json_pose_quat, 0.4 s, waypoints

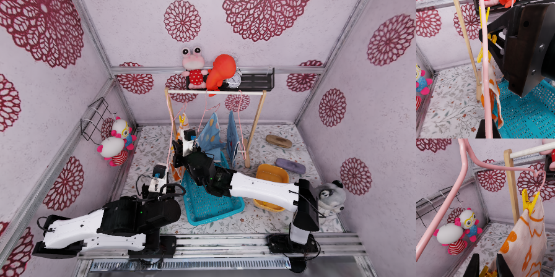R 285 180 380, 83 55 -4, 53 -81 -26, 18. L 167 211 341, 96 -11 -27, -15 -98 -14, 3. Camera -129 63 896, 64 0 -76, -1 -100 0
{"right": {"position": [0.285, 0.180, 0.380], "rotation": [0.287, -0.711, -0.115, -0.632], "gripper": 0.018}, "left": {"position": [0.167, 0.211, 0.341], "rotation": [0.010, -0.791, 0.105, -0.602], "gripper": 0.003}}

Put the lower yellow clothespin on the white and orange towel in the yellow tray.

{"right": {"position": [0.284, 0.166, 0.414], "rotation": [0.291, -0.703, -0.115, -0.639], "gripper": 0.013}, "left": {"position": [0.168, 0.213, 0.344], "rotation": [0.016, -0.788, 0.100, -0.607], "gripper": 0.000}}
